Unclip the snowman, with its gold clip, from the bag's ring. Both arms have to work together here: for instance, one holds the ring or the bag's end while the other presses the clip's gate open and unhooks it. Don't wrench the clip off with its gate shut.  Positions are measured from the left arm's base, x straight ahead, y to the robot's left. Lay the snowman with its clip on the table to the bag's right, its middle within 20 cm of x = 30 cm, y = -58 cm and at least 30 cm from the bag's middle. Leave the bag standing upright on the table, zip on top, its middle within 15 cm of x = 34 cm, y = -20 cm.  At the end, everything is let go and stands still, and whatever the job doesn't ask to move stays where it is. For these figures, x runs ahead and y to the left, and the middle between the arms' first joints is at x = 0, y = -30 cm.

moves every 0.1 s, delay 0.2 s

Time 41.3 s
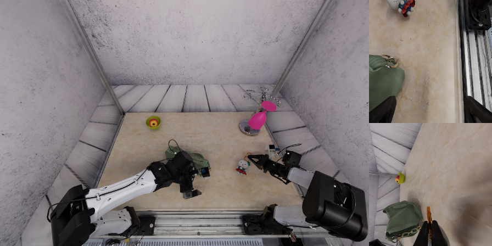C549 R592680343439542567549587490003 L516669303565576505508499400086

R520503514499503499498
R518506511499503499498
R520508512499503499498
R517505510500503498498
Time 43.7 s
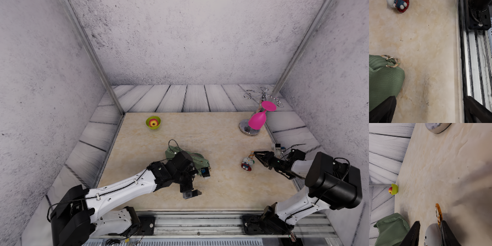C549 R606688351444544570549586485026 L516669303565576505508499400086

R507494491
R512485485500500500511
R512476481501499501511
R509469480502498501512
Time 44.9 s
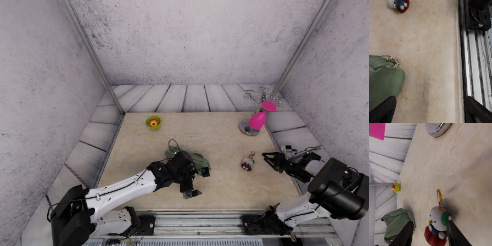C549 R613681343444546569548586482043 L516669303565576505508499400086

R499494501
R499496501
hold
hold
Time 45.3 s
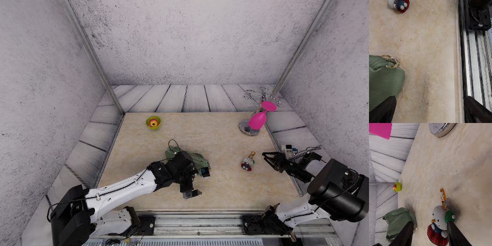C549 R613679343444545570548586484043 L516669303565576505508499400086

hold
hold
hold
hold
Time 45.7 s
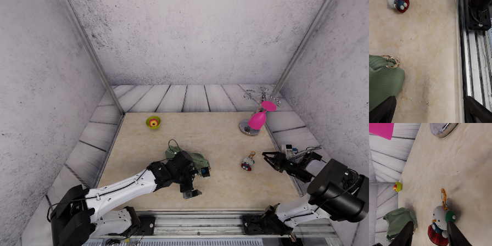C549 R613679343444544570548586484043 L516669303565576505508499400086

hold
hold
hold
hold
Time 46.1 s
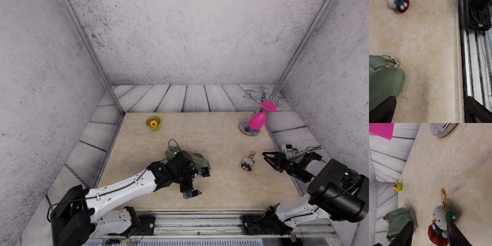C549 R613679343444544570548586484043 L516669303565576505508499400086

hold
hold
hold
hold
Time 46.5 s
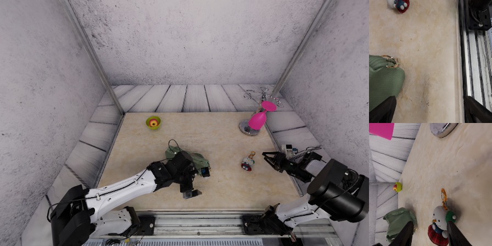C549 R613678343444544570548586484043 L516669303565576505508499400086

done
